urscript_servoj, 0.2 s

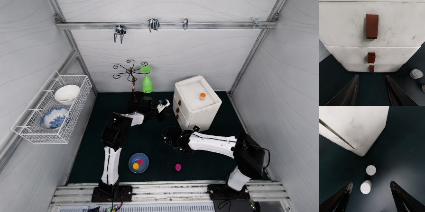R joints 57 98 64 -54 36 98, 248 -108 91, 51 -30 -81, -64 -76 -12, 80. L joints -23 123 76 17 49 22, 451 -13 121, 25 -91 -32, -96 -27 1, 55. Camera -130 65 879, 64 -1 -76, -2 -100 0
servoj([0.9893, 1.7032, 1.1086, -0.9368, 0.6323, 1.7172]) # right
rq_move(26) # right
servoj([-0.4007, 2.1418, 1.3333, 0.3030, 0.8495, 0.3851]) # left
rq_move(98) # left

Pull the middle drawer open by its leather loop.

servoj([0.9759, 1.7138, 1.0863, -0.8922, 0.6283, 1.6945]) # right
servoj([-0.4282, 2.1793, 1.3643, 0.3043, 0.8252, 0.3632]) # left
rq_move(95) # left
